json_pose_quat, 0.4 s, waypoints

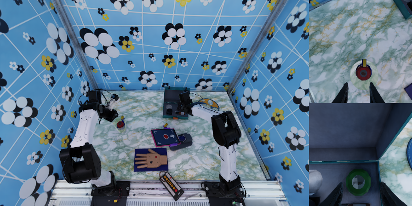R 531 -146 65, 68 -7 -73, -10 -100 0, 58. L 366 316 187, 49 -26 -83, -48 -87 -1, 33. Camera -119 67 883, 64 0 -77, 1 -100 0
{"right": {"position": [0.531, -0.146, 0.065], "rotation": [0.020, 0.928, -0.045, 0.368], "gripper": 0.058}, "left": {"position": [0.366, 0.316, 0.187], "rotation": [0.066, 0.926, -0.241, 0.283], "gripper": 0.033}}

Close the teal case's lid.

{"right": {"position": [0.530, -0.141, 0.086], "rotation": [0.014, 0.925, -0.042, 0.378]}, "left": {"position": [0.351, 0.322, 0.213], "rotation": [0.075, 0.920, -0.249, 0.294], "gripper": 0.034}}
